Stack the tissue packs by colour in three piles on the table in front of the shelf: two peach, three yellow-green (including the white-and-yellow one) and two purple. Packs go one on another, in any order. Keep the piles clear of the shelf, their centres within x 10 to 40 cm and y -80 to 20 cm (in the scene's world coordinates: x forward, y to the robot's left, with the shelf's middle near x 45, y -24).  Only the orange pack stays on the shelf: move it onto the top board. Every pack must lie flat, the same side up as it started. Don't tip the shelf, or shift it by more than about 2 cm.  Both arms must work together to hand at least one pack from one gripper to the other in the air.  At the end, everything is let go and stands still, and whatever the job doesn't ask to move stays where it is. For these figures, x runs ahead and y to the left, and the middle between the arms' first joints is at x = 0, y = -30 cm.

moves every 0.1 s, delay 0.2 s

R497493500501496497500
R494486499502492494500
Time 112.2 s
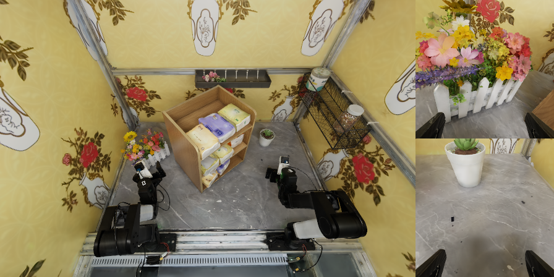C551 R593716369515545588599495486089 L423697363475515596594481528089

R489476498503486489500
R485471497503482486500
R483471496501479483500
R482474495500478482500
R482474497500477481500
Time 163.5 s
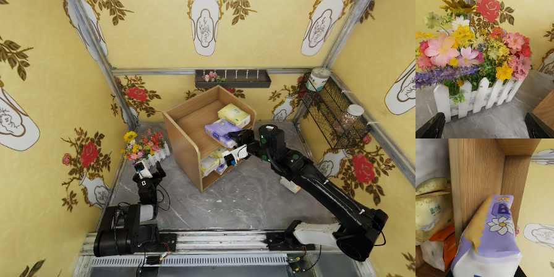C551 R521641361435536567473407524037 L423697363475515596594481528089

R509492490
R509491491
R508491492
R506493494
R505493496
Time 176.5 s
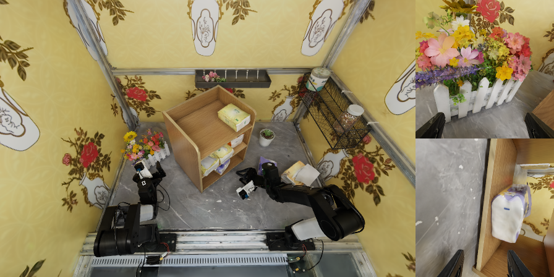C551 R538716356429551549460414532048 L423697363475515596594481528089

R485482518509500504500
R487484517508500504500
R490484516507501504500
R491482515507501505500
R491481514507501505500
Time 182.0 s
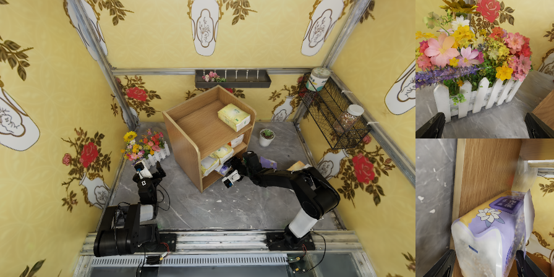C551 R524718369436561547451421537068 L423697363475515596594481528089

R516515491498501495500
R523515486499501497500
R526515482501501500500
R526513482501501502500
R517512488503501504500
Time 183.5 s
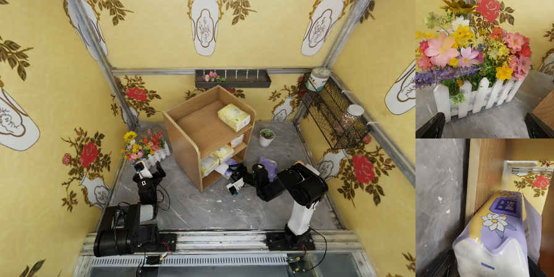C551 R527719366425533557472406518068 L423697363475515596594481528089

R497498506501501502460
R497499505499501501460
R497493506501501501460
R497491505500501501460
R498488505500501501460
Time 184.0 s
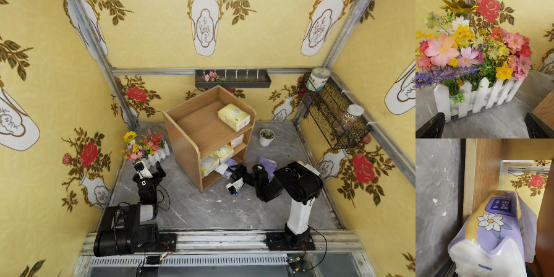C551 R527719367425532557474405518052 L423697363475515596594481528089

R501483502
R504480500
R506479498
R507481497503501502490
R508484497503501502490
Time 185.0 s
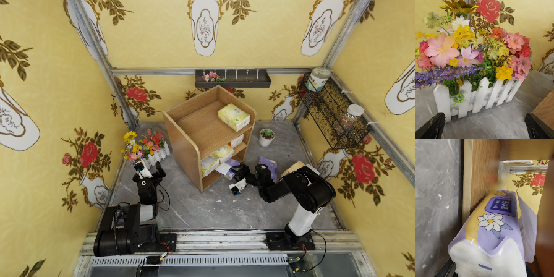C551 R530716363425535557473406522052 L423697363475515596594481528089

R501484502505500502490
R500485503505500502490
R500485503505500502490
R500485504505500502490
R500484504505500502490
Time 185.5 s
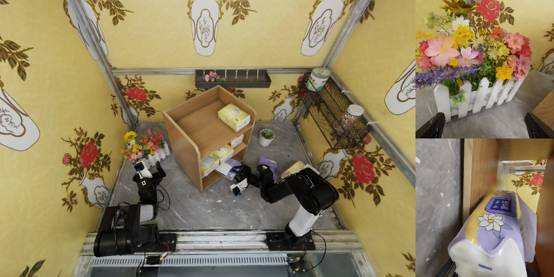C551 R531716363425535556473406522052 L423697363475515596594481528089

R500486504505500502490
R499491503504500501490
R499495502
R499496502
R499497502
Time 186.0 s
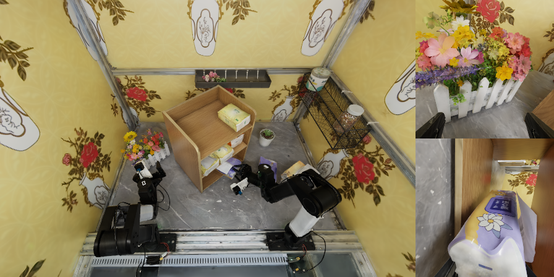C551 R531712363424532557475405519052 L423697363475515596594481528089

R499497502
R500498501
hold
hold
hold
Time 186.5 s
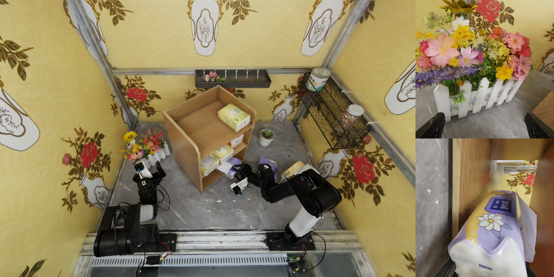C551 R531712364424531558475405518052 L423697363475515596594481528089

hold
R511495492499503499490
R522489484498505498490
R525489482497505497490
R529493480495506496490
R531502476492507495490
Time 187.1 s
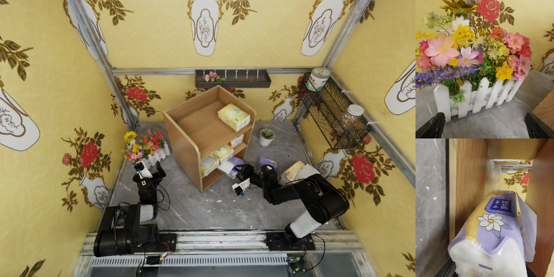C551 R535705361426528561476404514052 L423697363475515596594481528089

R536507470489508494490
R527511476489506494490
R529511479488506494490
R532511480487507494490
R538506476488508494490
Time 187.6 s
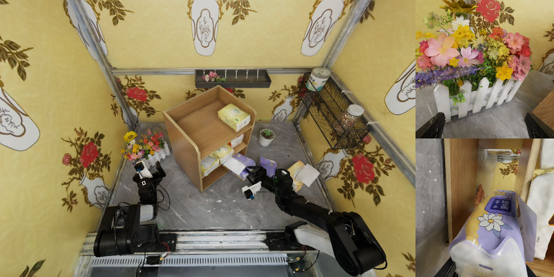C551 R546698354432530567475405517052 L423697363475515596594481528089

R526510479489504495490
R525510492491507498490
R527512505491510500490
R529509511493513501490
R531500517497514502490
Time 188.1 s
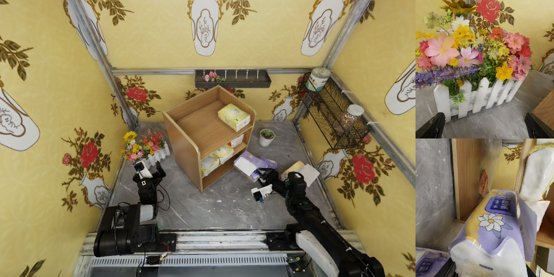C551 R560695350442534574475406523052 L423697363475515596594481528089

R531496522499515503490
R532492526501516503490
R531489528504520504490
R531486528506523504490
R526486523506527503490
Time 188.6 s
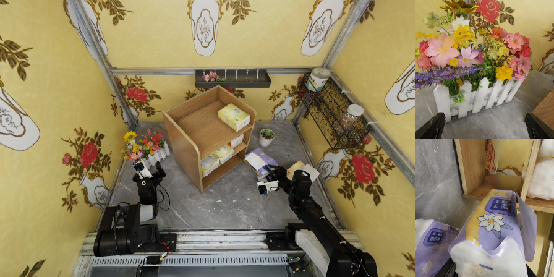C551 R572698357457536583481407531052 L423697363475515596594481528089

R522491517504529503490
R515496510502530502490
R516501506500533502490
R516505501500535502490
R517507498500537502490
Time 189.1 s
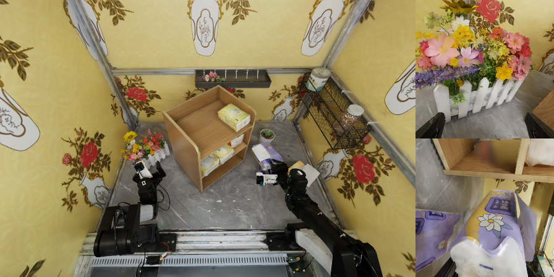C551 R576694363481530593490405529052 L423697363475515596594481528089

R518509496500538502490
R520508495500539501490
R520504495502539501490
R519498497504538501490
R517505497503531502490
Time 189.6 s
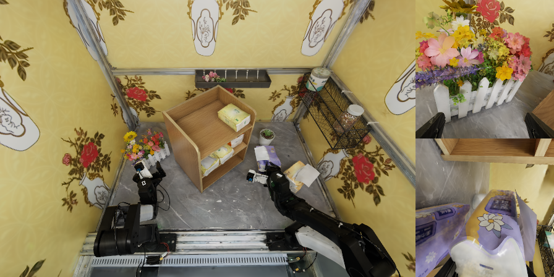C551 R575699361513534593499406534052 L423697363475515596594481528089

R517514496502523502490
R515519495501516501490
R511519496500511501490
R508517497501507501490
R507516497501505500490
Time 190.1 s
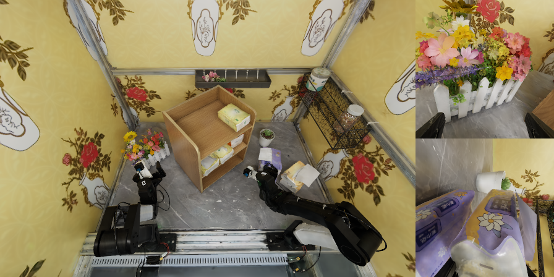C551 R577703361533534588509406533052 L423697363475515596594481528089

R507514497501505500490
R506511497501505500490
R506510498501505500490
R507512497501504499490
R507513496500504498490
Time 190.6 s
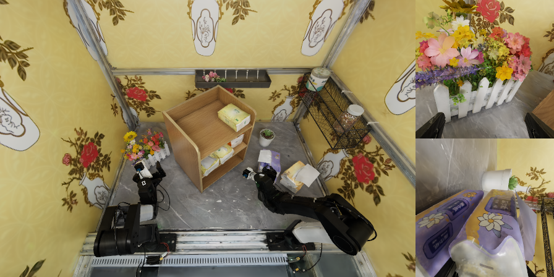C551 R577707361534534588511406532052 L423697363475515596594481528089

R507510496500504498490
R507506497500504498490
R507504497500504498490
R507505496500504498490
R507505495499504498490
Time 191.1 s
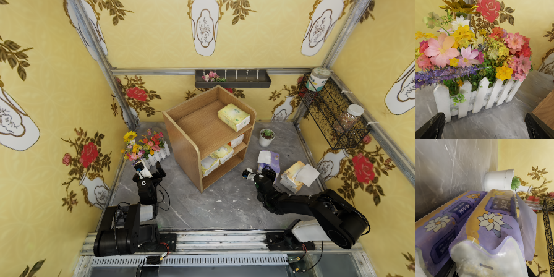C551 R577709361534534588511406532052 L423697363475515596594481528089

R507506495499504497490
R507505496499503498490
R505505496499502498490
R503502498
hold
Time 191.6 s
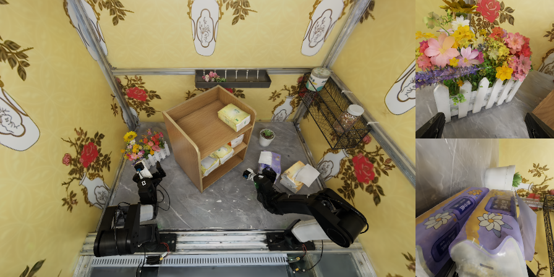C551 R579711360537534587510406532052 L423697363475515596594481528089

hold
hold
hold
hold
hold
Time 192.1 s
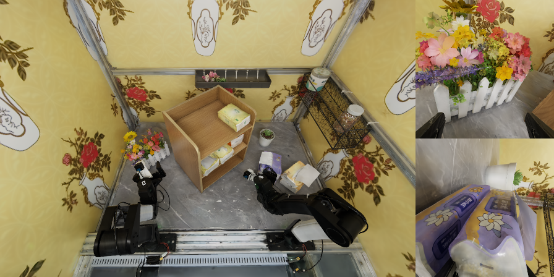C551 R579711360537533587510406532052 L423697363475515596594481528089

R499500500499500500514
R499500500499500500512
R499500500499500500510
hold
hold
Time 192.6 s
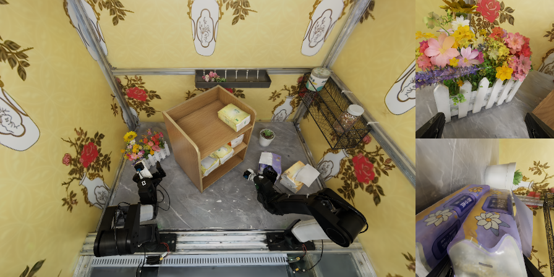C551 R579711360538533586511406532063 L423697363475515596594481528089

hold
R499496502498500501514
R499494504495500503514
R498494500492499505507
R496498494488498505500
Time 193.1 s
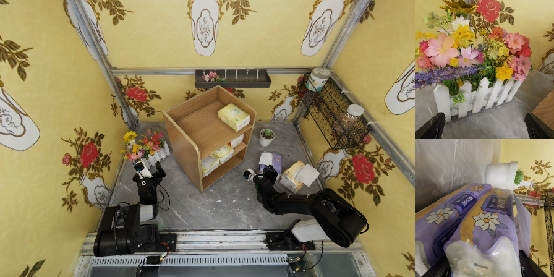C551 R579710361538534586511406533076 L423697363475515596594481528089

R494502482487499505500 L504494495499502496500
R491506473486499504500 L508489491497505492500
R491494472488499502500 L513481485495508486500
R495479476491500501500 L517484483490511481500
R497467481494500500513 L518495482485512480500
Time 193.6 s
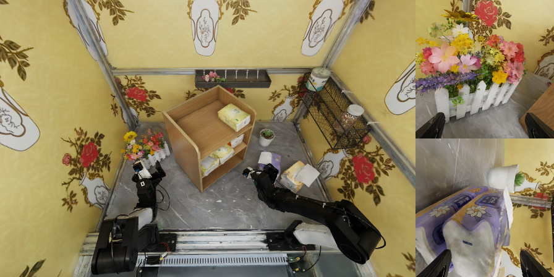C551 R575706356534545582517411542077 L424689360478511597594475524089

R496464482496499498513 L520508481481513479500
R496473483495498496507 L520518483479512481500
R494484485497492495500 L522513480480513480500
R491490488500485496500 L524501478483514479500
R484494490503479496500 L527491474486515477500
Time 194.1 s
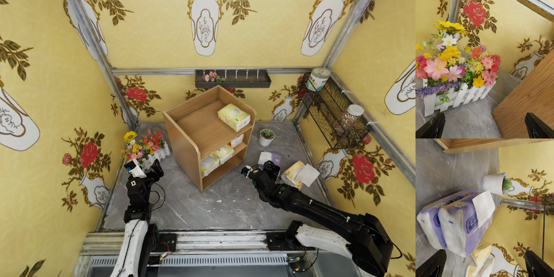C551 R570692352529547583518412543088 L428681355492520598590459516089

R476497493504475497500 L530489472487516476500
R468499496504472497500 L533494470486515474500
R464498497505471498500 L534496469485514474500
R461496497506470498500 L536496468484512474500
R460495497507469499500 L535496467483510474500
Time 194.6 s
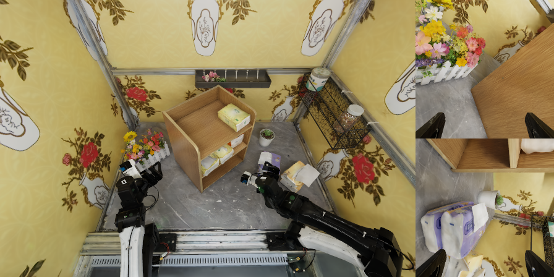C551 R564688348507541591506409541088 L437674345515532594577437510089

R459494497508469499500 L535497466482508474500
R459493496508468500500 L535499465482507474500
R459491495509468500500 L536500464482506475500
R460490495509468501500 L536501463482506475500
R462490495510468501500 L534500464482505475500
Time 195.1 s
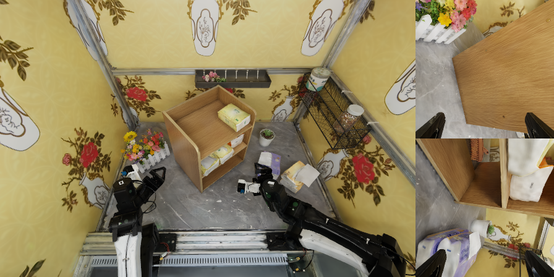C551 R551686347476535591493406534088 L448672334534541585557419516089

R464490495510468501500 L531499465483504476500
R471493495508475501500 L522499474487502482500
R470494496507478501500 L518498477488501484500
R471495497506481501500 L514498481489499486500
R475497498505485500500 L512497483491499488500
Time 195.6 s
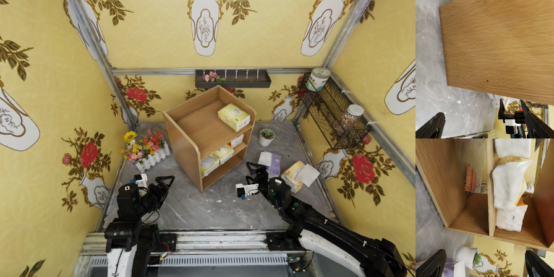C551 R542683347451526583487403523088 L460672323552544574537411527089

R479496502504489500500 L506496489494497491500
R483493505504492501500 L499497495496495495500
R484489507505494502500 L496497499498495497500
R486486508505496503500 L497497498499497499500
R487484508506496503500 L498496498
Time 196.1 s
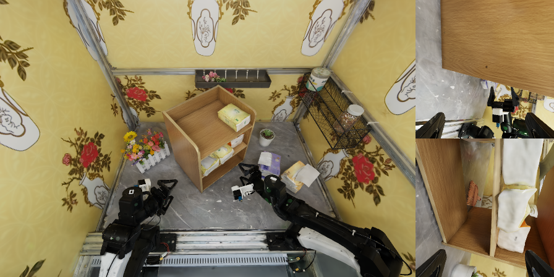C551 R535687348443529577482404523088 L464672320556544570528410534089

R488485507505497503500 L498496498
R488486507505497502500 L499496498
R489487506504497502500 L500498498
R492488505504497502500
R494489503504497502500
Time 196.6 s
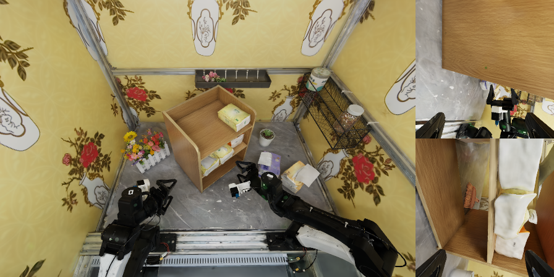C551 R533686351443528577483404522088 L463671319556544570527410535089

R495490502504497502500
R495491501504497501500
R495492500503497501500
R495492500503497501500
R495493500503497501500
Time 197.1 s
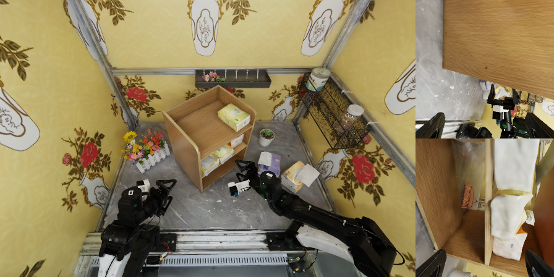C551 R532685352443526578483404520088 L463671319555544571527410535089

R496494500502498501500
R498496500
R499498500
hold
hold
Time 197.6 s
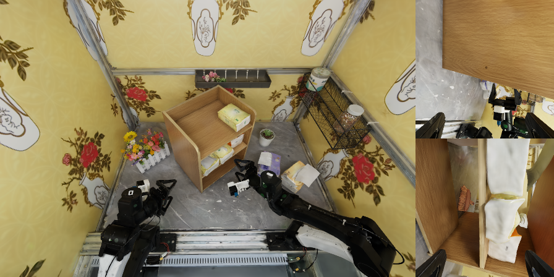C551 R531683352440524577484403518088 L463671319555544570527410535089

hold
R497500503498501499500
R494500505497501497500
R490500512495501496500
R488504517493501495500
R485508521492501494500
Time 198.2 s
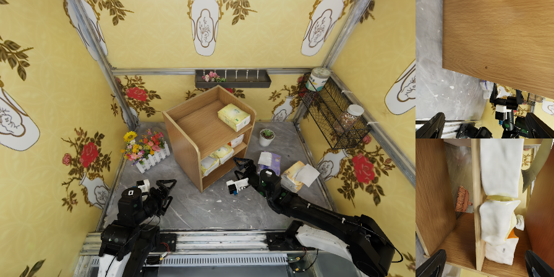C551 R529680354440524577483403518088 L463671319555544570527410535089

R484510523491501493500
R485511521492501494500
R487512520493501495500
R491516515494501496500
R494518511495501497500
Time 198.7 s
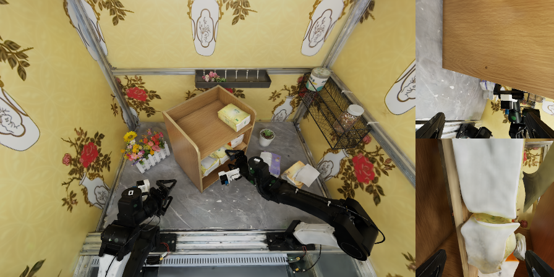C551 R521680363442532575478405524088 L463671319555544570527410535089

R497525506496501498500
R499528504497501499500
R502525500
R506525495
R511526490498501500500
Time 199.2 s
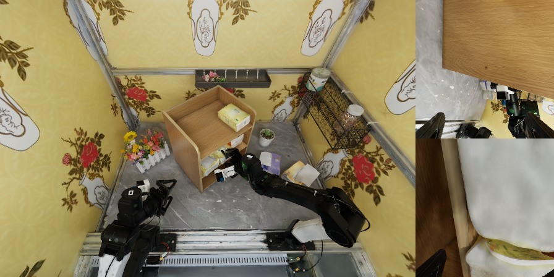C551 R518685367443535574476406526088 L463671319555544570527410535089

R514529486498501499500
R516528482498501499500
R518526480497501498500
R515515484494501496486
R512505489492501494486
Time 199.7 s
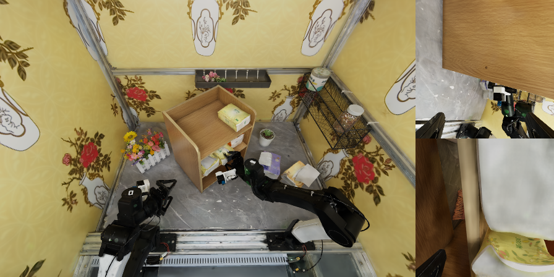C551 R520686364441526576482404519089 L463671319555544570527410535089

R508501493491501493460
R505499496491501493460
R503501498491501494460
R503501499492501495460
R503495499495501497460
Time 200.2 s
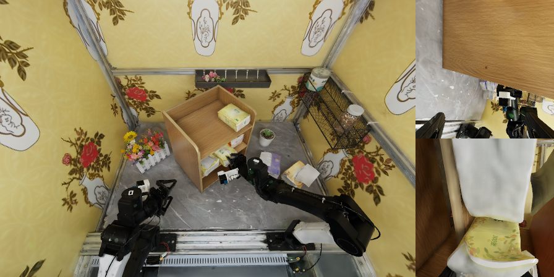C551 R521682363442531575479405523045 L463671319555544570527410535089

R504494497496501498460
R506491494498501499460
R508487491
R510486489
R510486490
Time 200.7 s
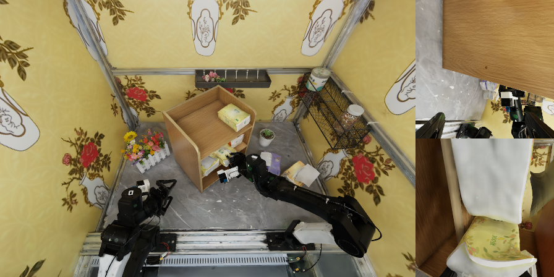C551 R522680363443536574475407527044 L463671319555544570527410535089

R509487491
R508491492
R508493492
R508493492
R508494492
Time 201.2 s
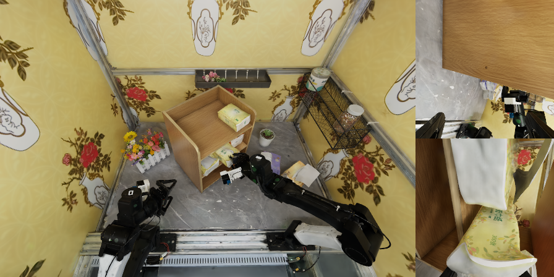C551 R524677360443536574476407527044 L463671319555544570527410535089

R506496493
R505499495
R504501496
R503501497
R503500497
